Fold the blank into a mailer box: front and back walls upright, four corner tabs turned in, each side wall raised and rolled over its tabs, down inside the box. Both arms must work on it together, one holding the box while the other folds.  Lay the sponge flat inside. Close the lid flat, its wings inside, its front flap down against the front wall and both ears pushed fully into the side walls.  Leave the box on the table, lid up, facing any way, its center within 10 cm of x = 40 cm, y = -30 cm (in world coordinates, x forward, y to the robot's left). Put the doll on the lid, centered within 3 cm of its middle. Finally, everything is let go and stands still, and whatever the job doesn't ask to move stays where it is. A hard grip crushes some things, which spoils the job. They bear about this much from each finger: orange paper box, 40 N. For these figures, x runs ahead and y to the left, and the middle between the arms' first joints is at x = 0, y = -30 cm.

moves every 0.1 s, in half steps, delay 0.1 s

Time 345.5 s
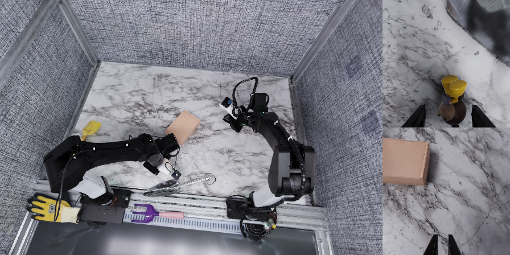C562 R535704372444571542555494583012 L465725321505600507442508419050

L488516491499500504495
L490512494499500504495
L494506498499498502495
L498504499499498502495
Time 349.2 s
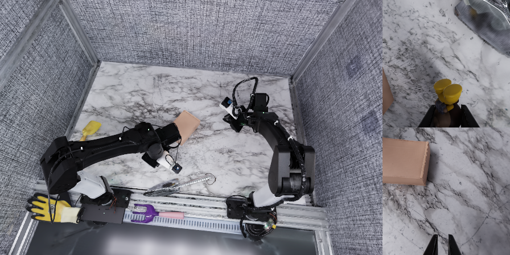C562 R535704372444571542555494583012 L465710323502600505442505419028

hold
hold
hold
L513502527500496500500
L526502553500494500500
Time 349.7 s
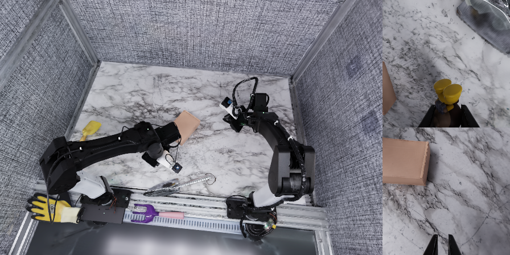C562 R535704372444571542555494583012 L466709324503600505442506419028

L530506561500492500500
L532516566497494503500
L532518566497494503500
L533514564497494503500
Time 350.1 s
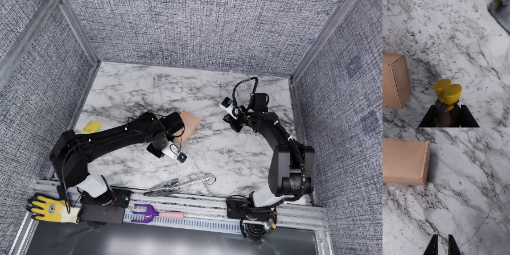C562 R535704372444571542555494583012 L470708334504600506446507416028

L533516564497494503500
L531516564497494503500
L527518558496494505500
L526522560496492505500
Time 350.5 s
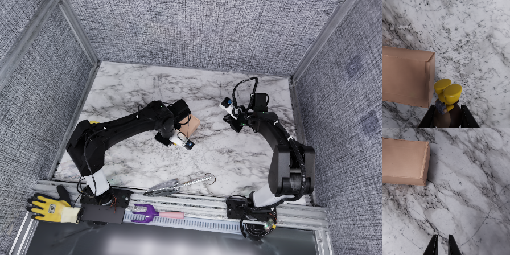C562 R535704372444571542555494583012 L476708346505600508450509414028

L527522562495492507500
L523522556495492507500
L523526561493492506500
L519528555493492508500
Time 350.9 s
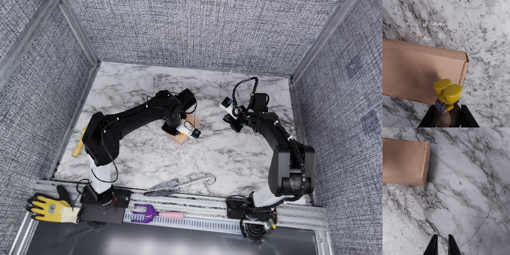C562 R535704372444571542555494583012 L482708358505600509454510412028

L517528543493494506500
L513536533493496506500
L508540523493498508500
L509538521493500508500
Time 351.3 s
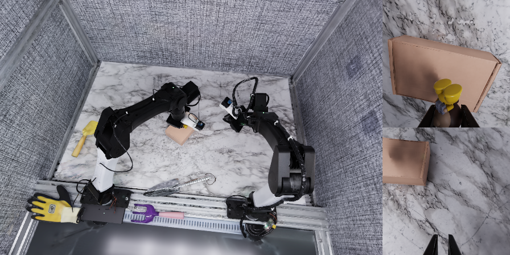C562 R535704372444571542555494583012 L485708366505600509457510410028

L506542517493500506500
L502544512493500506500
L502540507493500506500
L503542508494500504500
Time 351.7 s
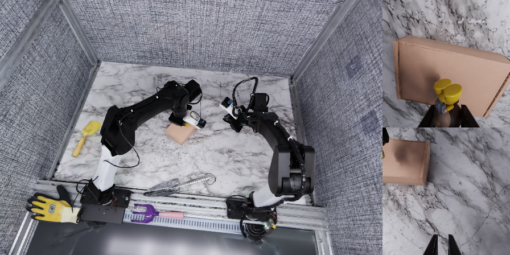C562 R535704372444571542555494583012 L487711369504600508457509410028

L502544505496500505500
L501542503496500505500
L502542501
L502546501496500505500
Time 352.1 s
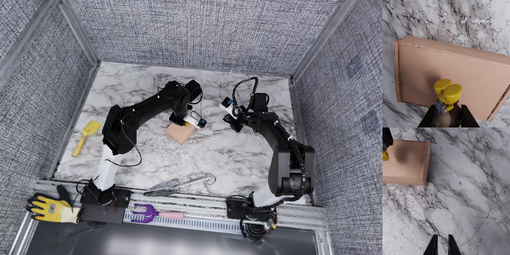C562 R535704372444571542555494583012 L487712370503600508457508410028

L500548500496500505500
L499550497494500504500
L497548497494500504500
L497546497493500506500
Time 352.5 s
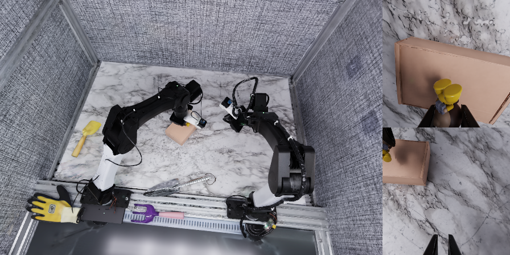C562 R535704372444571542555494583012 L488713370504600508457509410028

L497544497494500504500
L497542497494500504500
L497540497494500504500
L497536497496500505500
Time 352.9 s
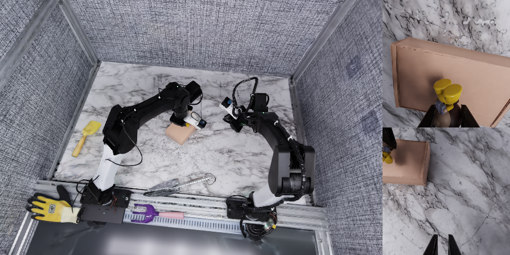C562 R535704372444571542555494583012 L488715370503600507457508410028

L499524497
L501512498
L499512497
L497506497
L495500496497500503500
L497502497497500503520
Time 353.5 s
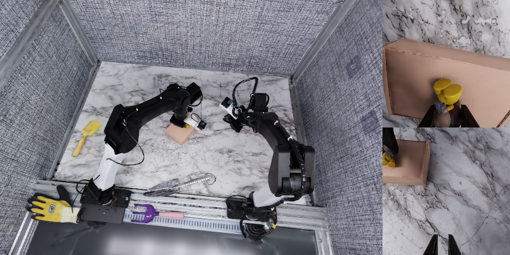C562 R535704372444571542555494583012 L487717370502600506457507410028

L497502497497500503520
L497500497497500501513
L497492497
L499488497
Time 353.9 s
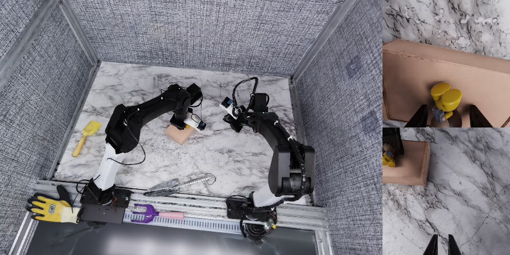C562 R535704372444571542555494583012 L487719370502600505457505410047

L497490497
L499490497
L498490499
L498474499
L500460500
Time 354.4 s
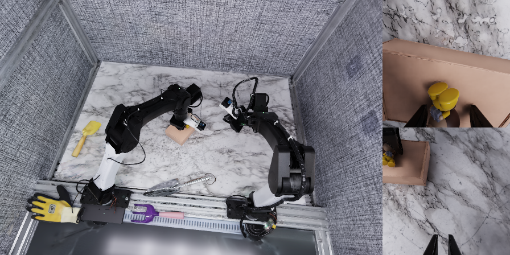C562 R535704372444571542555494583012 L487719370501600504457504410047

L501446498
L501442498
L494444493
L490442492
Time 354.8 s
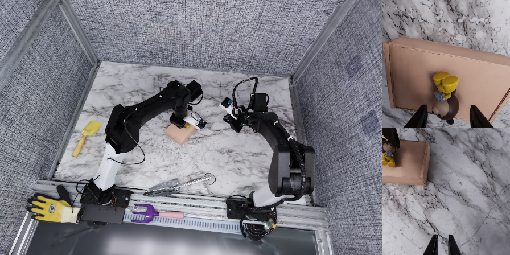C562 R535704372444571542555494583012 L487713370501600504457504410047

L477446487506492490500
L467446485511486477500
L455450484516478465500
L457456494521472457500
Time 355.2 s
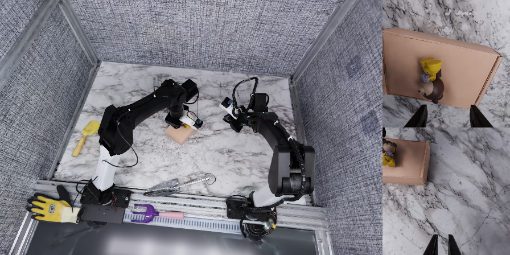C562 R535704372444571542555494583012 L481709366503600503460504409047

L465466501525470452500
L471472504526470450500
L474474507525472447500
L474472511525472447500
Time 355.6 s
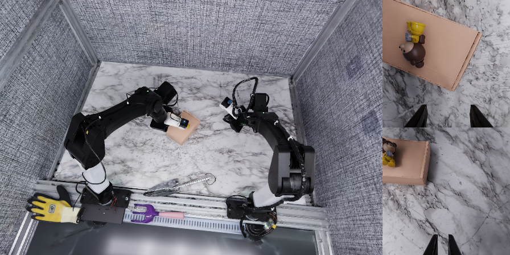C562 R535704372444571542555494583012 L469706361519598511475515404047

L472480517515474446500
L471486519506476446500
L471494519497480447500
L471500514493484448500
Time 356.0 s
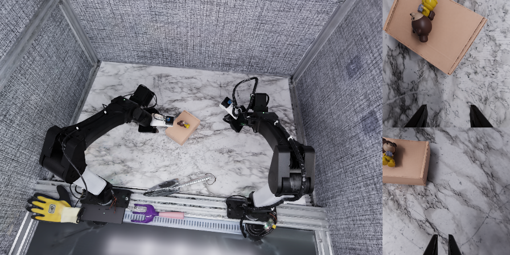C562 R535704372444571542555494583012 L461706361535592517492521403047

L471500508491486447500
L468500505492488445500
L488490504499494459500
L490488503500498461500
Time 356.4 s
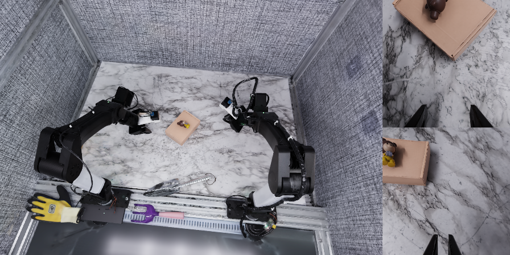C562 R535704372444571542555494583012 L450710362553583514512509401047

L493486506501498464500
L486494503499498465500
L488498502501498475500
L496502499500500478500
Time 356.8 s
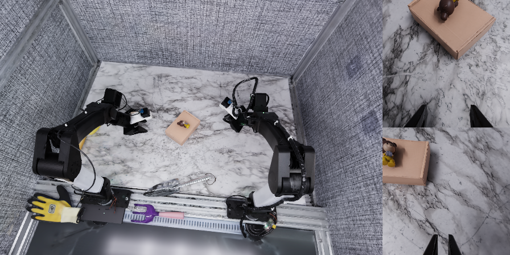C562 R535704372444571542555494583012 L446709362565575516518505402047

L499504497499502480500
L494506500497500480500
L492508499497500481500
L493508495498500482500
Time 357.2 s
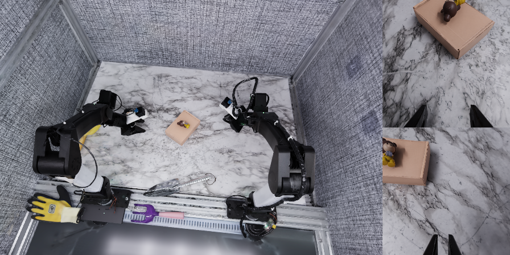C562 R535704372444571542555494583012 L444710363570570515521501402047

L496506494498500482500
L495506496498500484500
L501504498499500487500
L505504498501502492500
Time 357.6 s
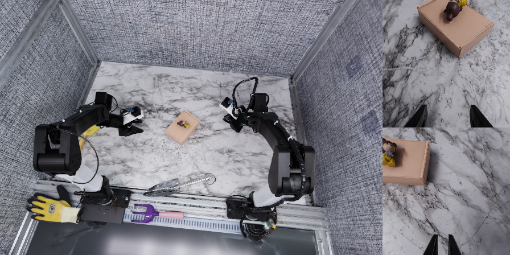C562 R535704372444571542555494583012 L441711363574566516523498403047

L509502495500502494500
L508502497502502494500
L508502497502502494500
L506502496502502494500
